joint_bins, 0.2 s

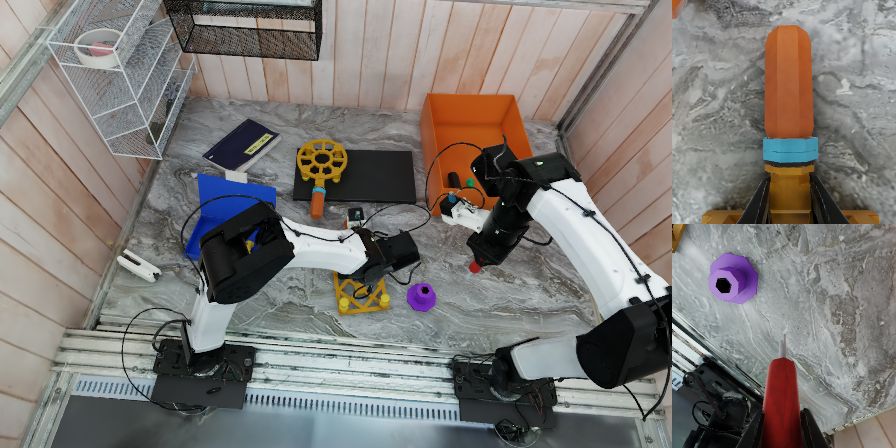R joints 22 78 75 -88 1 -30, 195 -233 184, -3 -1 -100, 77 -64 -1, 23. L joints -62 113 69 -36 -32 -72, 255 8 27, 55 12 -83, 20 -98 0, 22. Camera -186 33 894, 52 3 -85, 7 -100 1

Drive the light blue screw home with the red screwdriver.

128 128 128 128 128 128 50 128 128 128 128 128 128 46
